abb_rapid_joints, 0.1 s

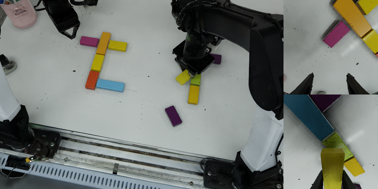R joints 29 112 77 -59 0 68, 284 -128 52, -4 -3 -100, -60 -80 4, 28. L joints -8 110 84 -65 0 41, 347 262 90, -1 1 -100, -73 -68 0, 54. Camera -131 -61 720, 43 8 -90, 18 -98 0
T_ROB_R: MoveAbsJ [29.4,111.6,76.6,-59.3,-0.1,68.0], vmax, fine, tool0;
T_ROB_R: g_MoveTo 28.4;
T_ROB_L: MoveAbsJ [-7.7,109.6,83.5,-64.7,0.3,40.8], vmax, fine, tool0;
T_ROB_L: g_MoveTo 54.2;

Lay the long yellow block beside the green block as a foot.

T_ROB_R: MoveAbsJ [26.2,103.3,69.0,-58.2,-0.4,78.8], vmax, fine, tool0;
T_ROB_R: g_MoveTo 17.0;
T_ROB_L: g_MoveTo 54.1;
